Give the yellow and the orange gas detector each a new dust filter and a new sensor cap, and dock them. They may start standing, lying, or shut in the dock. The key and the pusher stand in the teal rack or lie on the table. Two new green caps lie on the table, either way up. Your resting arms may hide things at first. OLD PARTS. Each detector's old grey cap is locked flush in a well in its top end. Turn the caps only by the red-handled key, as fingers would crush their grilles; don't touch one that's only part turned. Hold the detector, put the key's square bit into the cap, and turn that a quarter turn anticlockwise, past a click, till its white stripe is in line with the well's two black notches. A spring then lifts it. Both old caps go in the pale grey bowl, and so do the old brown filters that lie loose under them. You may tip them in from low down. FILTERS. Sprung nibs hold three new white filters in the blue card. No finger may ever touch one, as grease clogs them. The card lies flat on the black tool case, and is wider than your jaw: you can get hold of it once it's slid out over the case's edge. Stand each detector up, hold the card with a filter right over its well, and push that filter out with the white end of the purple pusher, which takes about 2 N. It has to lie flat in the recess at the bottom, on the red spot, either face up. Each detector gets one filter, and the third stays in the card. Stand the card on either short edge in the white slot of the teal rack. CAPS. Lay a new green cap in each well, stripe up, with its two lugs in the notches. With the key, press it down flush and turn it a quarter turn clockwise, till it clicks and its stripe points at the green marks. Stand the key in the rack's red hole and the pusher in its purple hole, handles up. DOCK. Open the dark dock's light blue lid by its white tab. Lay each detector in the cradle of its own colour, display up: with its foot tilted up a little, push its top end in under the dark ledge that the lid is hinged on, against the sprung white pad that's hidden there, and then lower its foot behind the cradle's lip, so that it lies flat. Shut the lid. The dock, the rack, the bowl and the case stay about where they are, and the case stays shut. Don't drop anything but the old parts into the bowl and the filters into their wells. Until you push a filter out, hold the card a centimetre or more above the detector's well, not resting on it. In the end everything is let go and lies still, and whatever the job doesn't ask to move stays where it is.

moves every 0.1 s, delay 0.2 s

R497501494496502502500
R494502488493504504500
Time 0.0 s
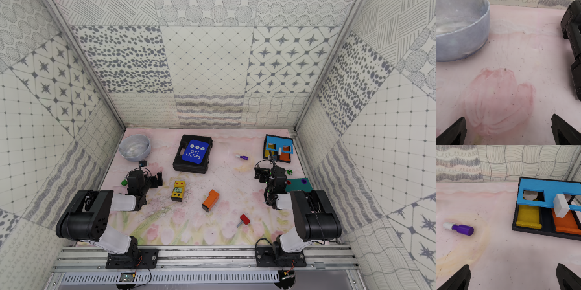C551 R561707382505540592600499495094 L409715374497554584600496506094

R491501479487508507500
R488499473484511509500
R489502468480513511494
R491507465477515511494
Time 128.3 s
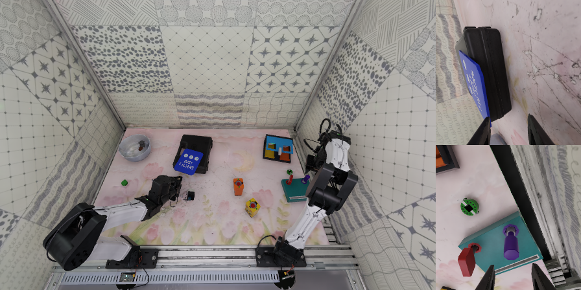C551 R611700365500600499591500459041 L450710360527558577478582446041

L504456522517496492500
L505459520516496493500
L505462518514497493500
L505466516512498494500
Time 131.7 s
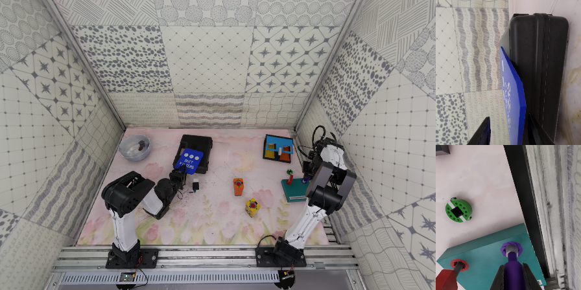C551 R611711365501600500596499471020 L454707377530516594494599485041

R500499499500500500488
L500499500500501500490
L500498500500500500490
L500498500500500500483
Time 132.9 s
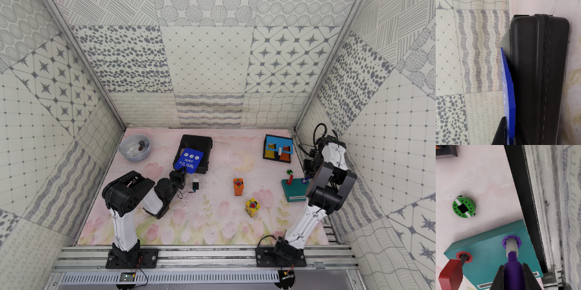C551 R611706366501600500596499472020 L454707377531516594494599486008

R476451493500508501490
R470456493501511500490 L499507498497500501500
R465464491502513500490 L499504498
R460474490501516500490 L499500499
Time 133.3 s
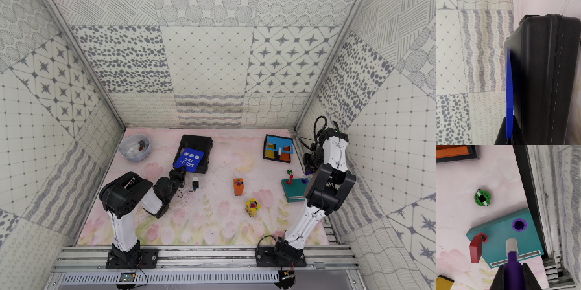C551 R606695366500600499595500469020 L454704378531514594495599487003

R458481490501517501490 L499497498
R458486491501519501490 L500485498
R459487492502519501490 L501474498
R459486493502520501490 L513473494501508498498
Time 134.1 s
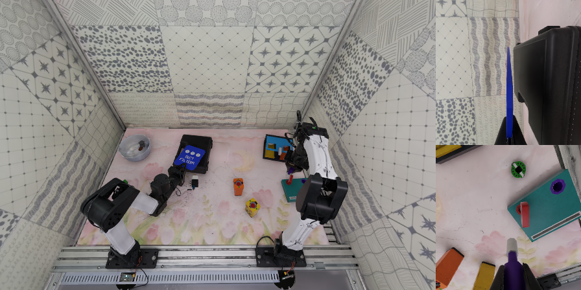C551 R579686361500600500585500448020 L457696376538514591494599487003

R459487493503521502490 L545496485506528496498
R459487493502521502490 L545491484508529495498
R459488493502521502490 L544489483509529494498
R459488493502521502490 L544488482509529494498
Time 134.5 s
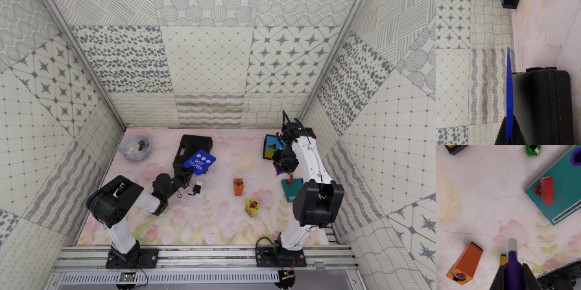C551 R565684360499600501577501437020 L468699372560515579494599486003

R460488492502521502490 L545489480509530494498
R460487492502521502490 L545490479509530494498
R461487492502522502490 L544492478508530494498
R461486493502522502490 L531494482507522496498
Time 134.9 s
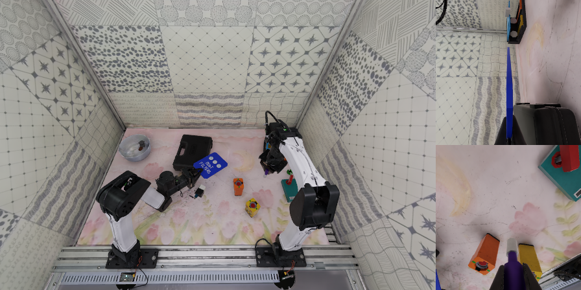C551 R551683358498600502568503426020 L479698369579509561496600491003

R461485495503522502490 L519495486505514497498
R474485498504517502490 L509496490504507497498
R477487499503516501490 L506497494504504498498
R479489499502515501490 L505498496503502498498
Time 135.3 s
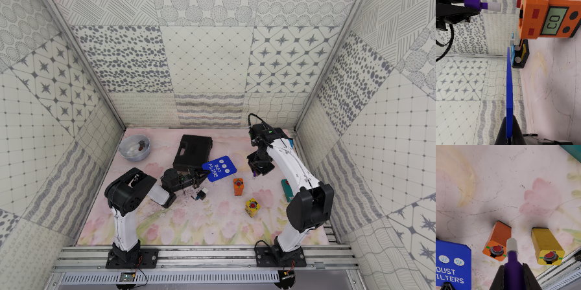C551 R538681355497600502557503418020 L487697365590504544498600495003

R478489500502515501490 L505499497503502498498
R484492500502511500490 L504500498
R488496501501510500490 L502499500
R490498502500510499490 L501497501
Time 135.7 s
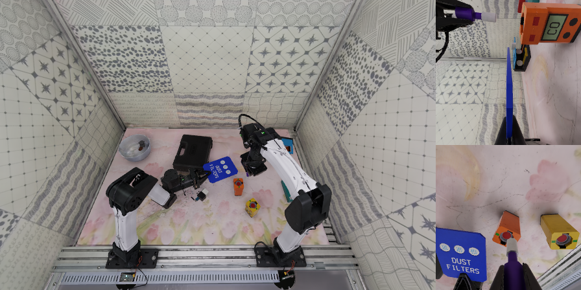C551 R530679354496600505548506412020 L488697364591502542499600497003

R489499503500509499490 L500497501
R489499503501508499490
R492498503501507499490
R492497504502506499490
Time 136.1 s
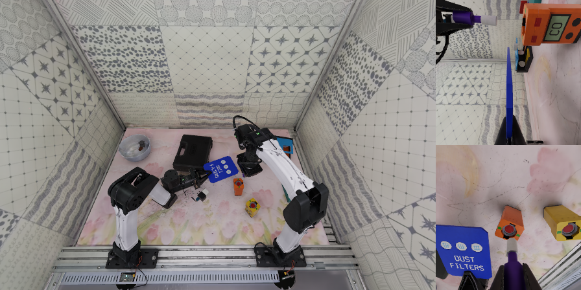C551 R526679353496600504542505409020 L489696364591500541500600499003

R492497505502506499490
R492498505502506499490
R495497506502505499490
R498497507502504499490
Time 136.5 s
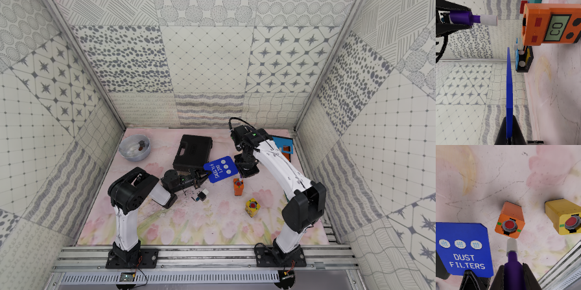C551 R523680352496600504539505408020 L489696364591500541500600500003

R500497507503503499490
R500497507502503499490
R500497507502503499490
R501497506502503499490
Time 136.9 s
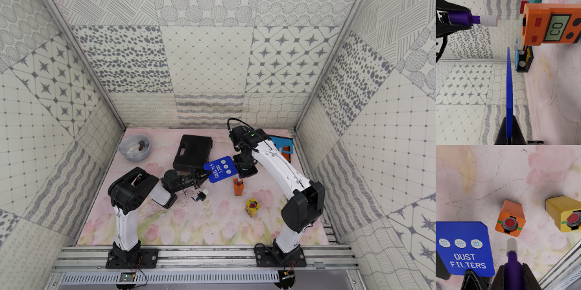C551 R522680352496600504537505407020 L489696364591500541500600500003

R501497505502502499490
R501498503
R501499502
hold
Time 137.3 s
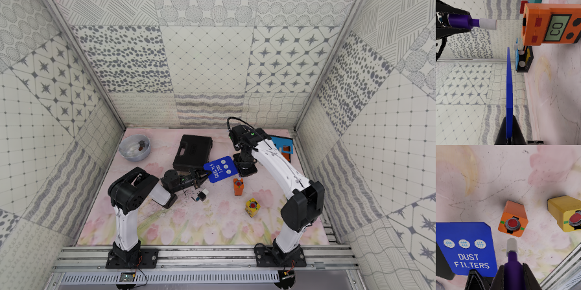C551 R522679353496600505535506407020 L489696364591500541500600499003

hold
hold
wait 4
L504500497
L507500494
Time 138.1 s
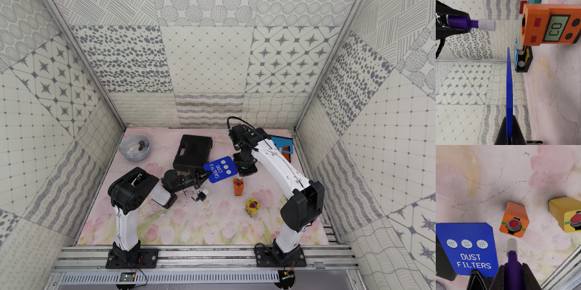C551 R522679353497600506535507406020 L489696364591500541500600499003

L513500487
L517501483
L518501481
L517500482
L509498490501496500498
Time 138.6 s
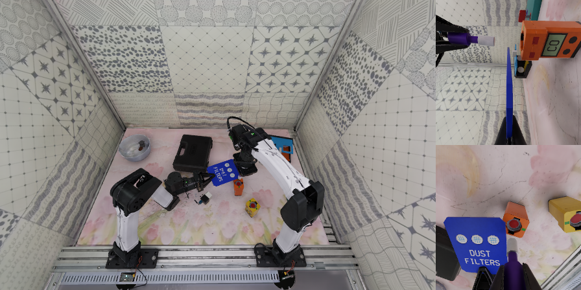C551 R522679353497600506535507406020 L494697359592501539499600498003

L506496493501496500498
L505495495502496499498
L506495493502496499498
L507494492502497499498
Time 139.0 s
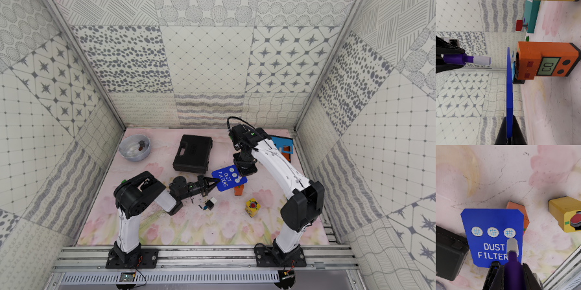C551 R522679353497600506535507406020 L499698354592503539498600497003

R499503500 L502494496502497499498
R499506499 L498493500502497499498
R499507499 L496493502502497499498
R498509499 L497493501502498499498
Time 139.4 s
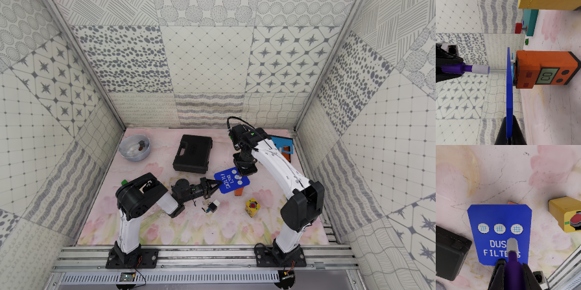C551 R522679353497600506535507406020 L502698352592503539498600497003

R497509499 L497493501502498499498
R497507499 L497493501502498499498
R498505499 L497493500502499499498
R498501499 L498492500503499498498
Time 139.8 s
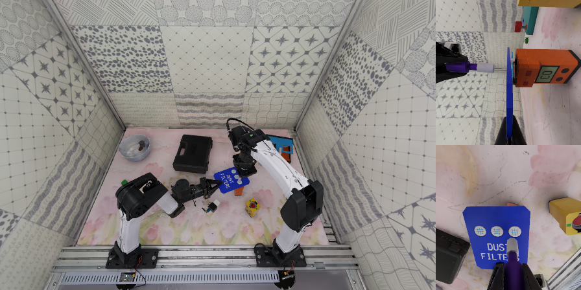C551 R522682353497600505535506406020 L501699352591504540498600496003

R498500499 L499492500503499498498
R499500498 L500494501
R499500498 L500496500
R499500498 L501497500
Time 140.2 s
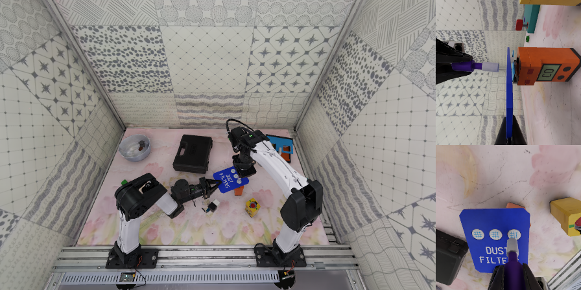C551 R522682353497600505535506407020 L501698352591503541498600497003

R499498499 L501497500
R500497499 L501499499
R500497499 L501499499
R501497499
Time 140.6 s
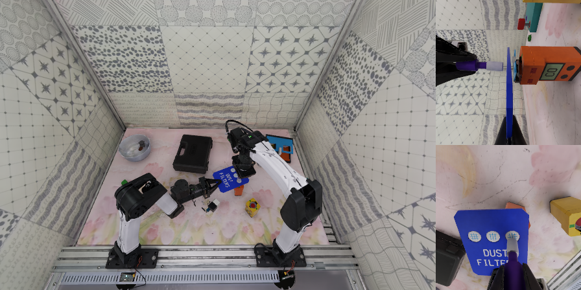C551 R522683353497600505535505406020 L501697352591501542499600498003

R501498499
hold
hold
hold
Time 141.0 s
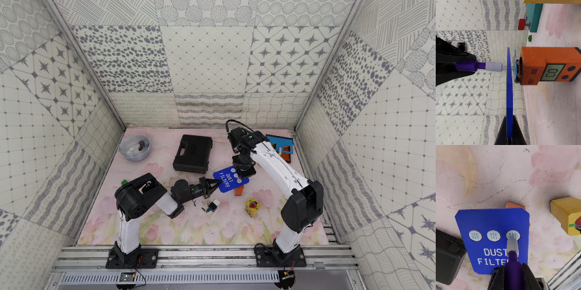C551 R522682353497600505535506406020 L501697352591501542499600499003

hold
R501504500
R502507500
R503508501
R503505502
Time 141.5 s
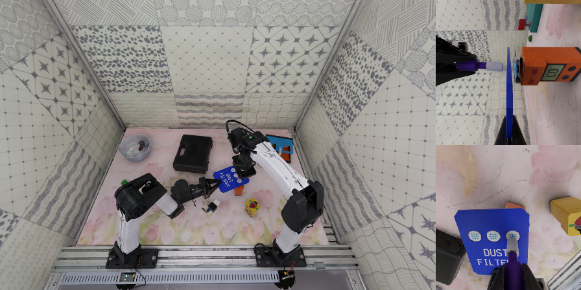C551 R522683353497600505535506406020 L501696352591501542499600499003

R501503503 L500499500
R501505502 L500496500
R501504502 L500493500
R501503502 L500491500
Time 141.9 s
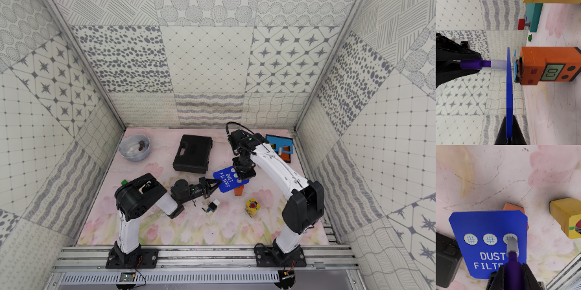C551 R522685352497600505535506406020 L501697352591501542499600499003

R501501501 L500495501
L500503501
L500507501497501502498
L500507501497501502498
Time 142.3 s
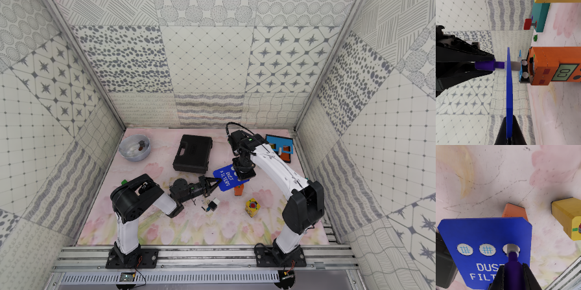C551 R522686352497600506535507407020 L501693352591499542501600501003

L500507501497501502498
L500505501
L501503500
hold
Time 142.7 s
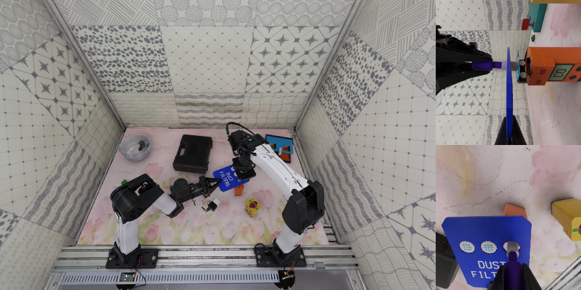C551 R522686353497600506535507407020 L501694352591501542500600499003

hold
hold
hold
hold
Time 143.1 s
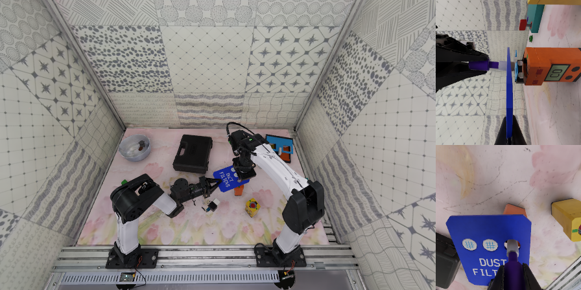C551 R522686353497600506535507407020 L501695352591502541499600498003

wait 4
R500495500
R500490500
R500477500
R499466502
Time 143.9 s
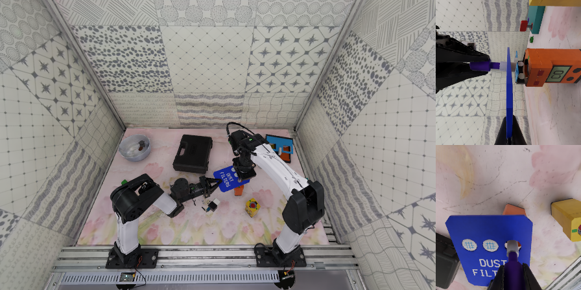C551 R522686352497600505535506407020 L501694352591502541499600498003

R499474501
R500489499
R501504496496499497490
R500505499497499498490
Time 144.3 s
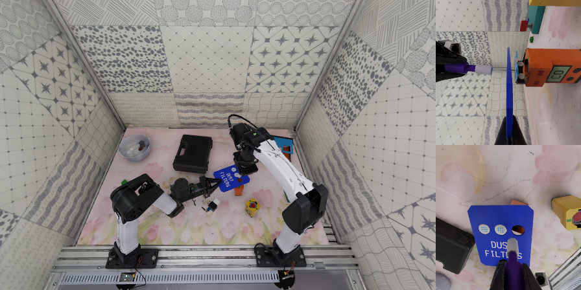C551 R522676353495599509535511407020 L501694352591502541499600498003

R499504501 L499500497501503500498
R499504502 L498500493501506500498
R498504502 L497499487501512500498
R498503502 L495499482500516500498
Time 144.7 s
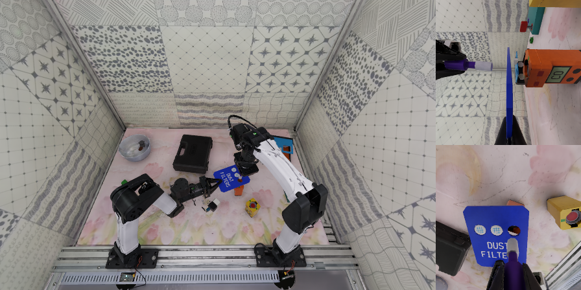C551 R523676352496600507535508407020 L501694352592501540499600498003

R499500502 L495498478500519500498
R499498501 L495498474500521500498
R499498501 L495499472500523500498
R499498501 L494500471500523500498
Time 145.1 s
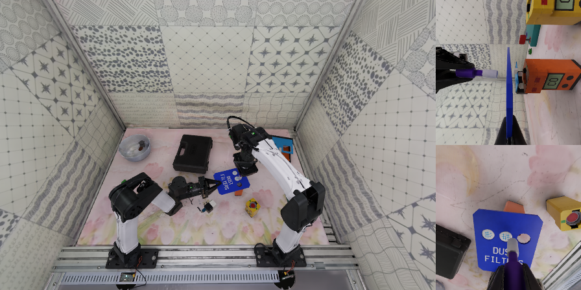C551 R523677352497600505536506407020 L500694348596501527499600498003

L494501472500522500498
L495502475500520500498
L496503479500517500498
L497503486500512501498
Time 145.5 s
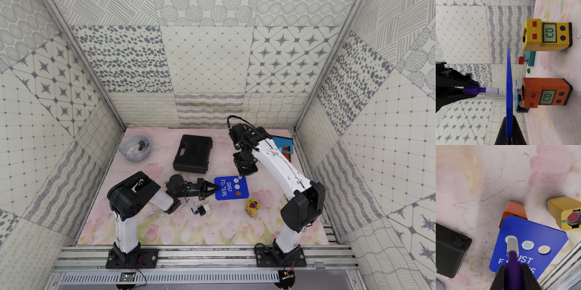C551 R522677353496600506536507407020 L499694342600500507500600498003

L497506488499510501498
L497508489499509501498
L496510489498509502498
L496511490498510502498
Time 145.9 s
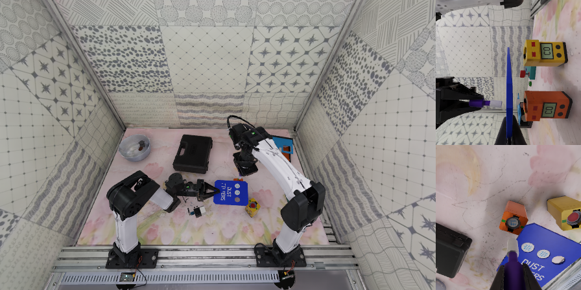C551 R522677353496600506536507407020 L498693337600499494501600500003

L496510491498508502498
L497510494498506502498
L498510496498503502498
L498509498498502502498
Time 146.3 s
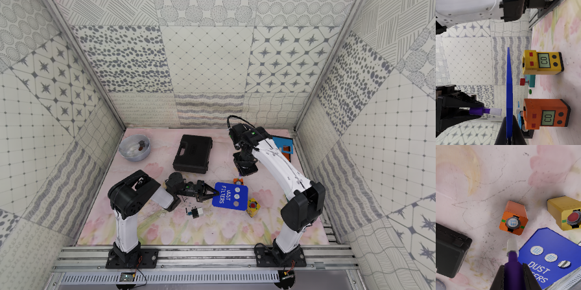C551 R522677353496600506536507407020 L498693335599499486501600500003

L498509500
L498508501
L499509501
L499508501
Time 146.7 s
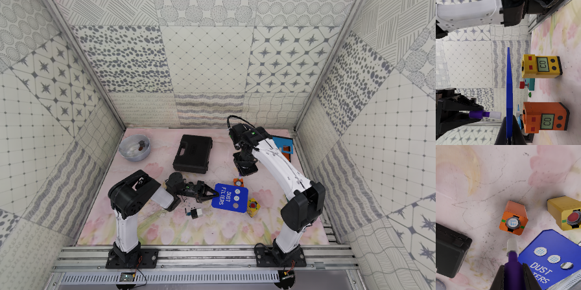C551 R522677353496600506536507407020 L497693334599499483501600500003

L500506500
L499503500
hold
hold
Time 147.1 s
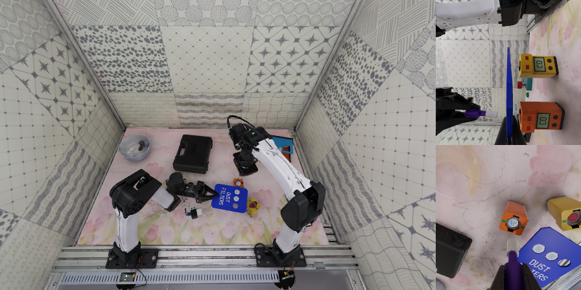C551 R522677353497600506536507407020 L497695334599500483500600498003

hold
hold
hold
hold
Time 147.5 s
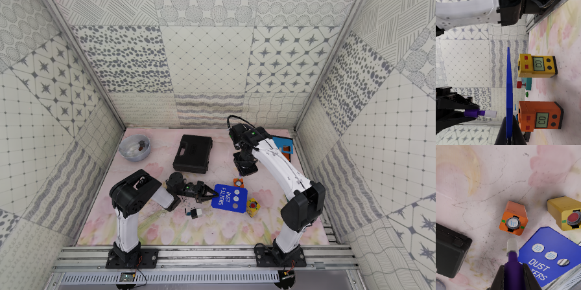C551 R522677353497600506536507407020 L497695334599500483500600498003

R500498502503498499490
R500496504507496497490
R512497502507500495490
R525498499507504494490
R535501491503510495490
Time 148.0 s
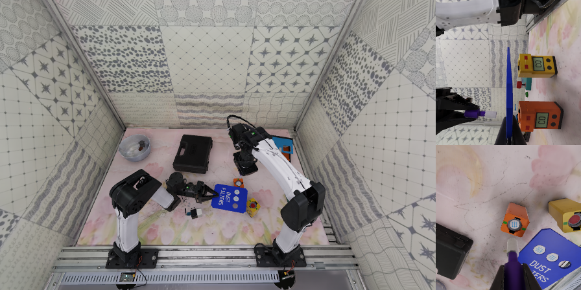C551 R523677354498600509536509407020 L497695334599500483500600498003

R540503486500514497490
R537505480498515499490
R531507474496515500490
R522506466496512502490
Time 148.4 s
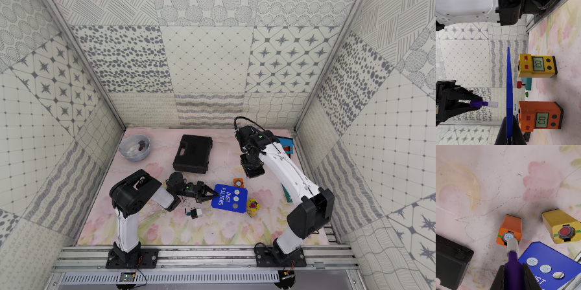C551 R532677351503599511529510405020 L497695334599500483500600498003

R514505462495511504490
R506504460496507505490
R499503462496504506490
R495504466496501506490
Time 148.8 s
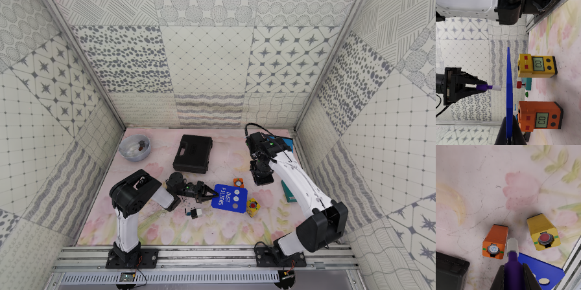C551 R540678343504600508518508402020 L497695334599500483500600498003

R495504475496501505490
R493504479496499504490
R493504481496499504490
R493505480496498504490
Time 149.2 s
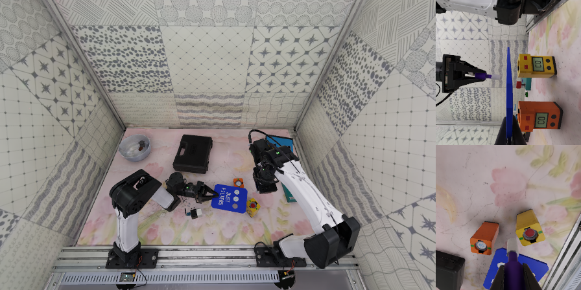C551 R540678336500600508515508401020 L497695334599500483500600498003

R494504480497498504490
R494503481497498504490
R494503482497498503490
R494504482497498503490
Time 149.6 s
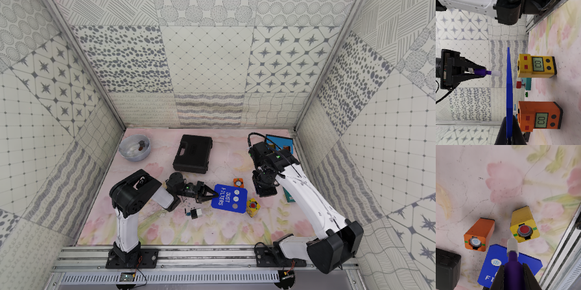C551 R539678332498600508517508402020 L497695334599500483500600498003

R495504484497499503490
R496504486497499503490
R497503490497500502490
R498504491496500502490
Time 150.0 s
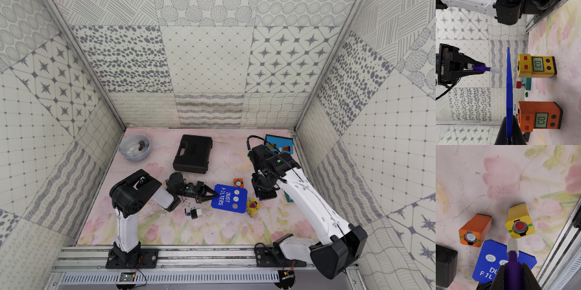C551 R538678330497600509519509402020 L497695334599500483500600498003

R498505491496500502490
R498505491496500502490
R499504492497500501490
R499501495
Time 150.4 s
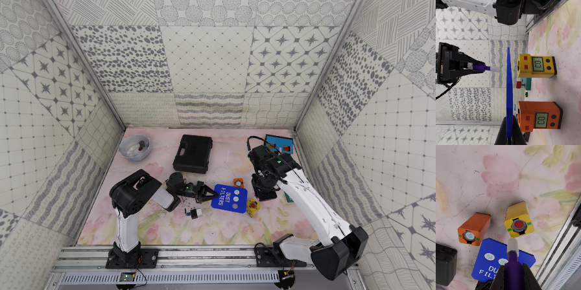C551 R537679329496600508519508402020 L497695334599500483500600498003

R499500497
hold
hold
hold
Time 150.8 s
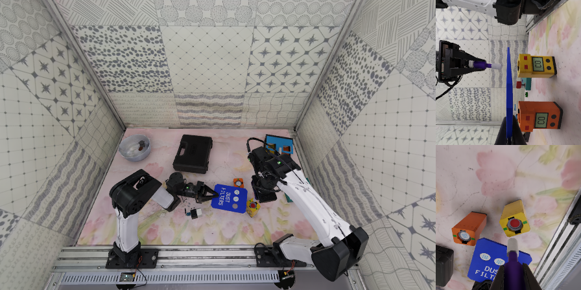C551 R537679327495600506519507402020 L497695334599500483500600498003

hold
L505500499
L510501498
L518503497
L524504497
L529503499
L530501501500497500498
L531500503500496500498
